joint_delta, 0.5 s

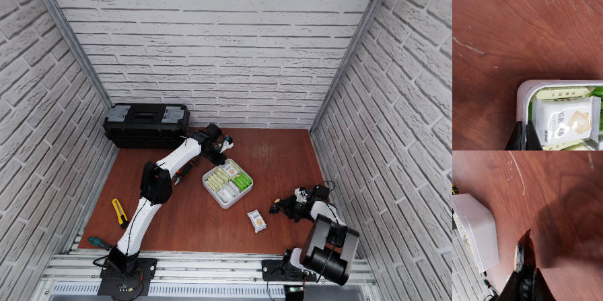R joints -27 77 31 -33 -46 16, 243 -299 46, 44 57 -70, -45 -53 -72, 13. L joints -32 146 137 -60 17 12, 461 -42 61, 13 -43 -89, -74 -64 21, 7. Camera -114 -57 900, 61 0 -79, 1 -100 1

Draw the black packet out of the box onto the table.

R498522467613497507498 L500500500498498501496
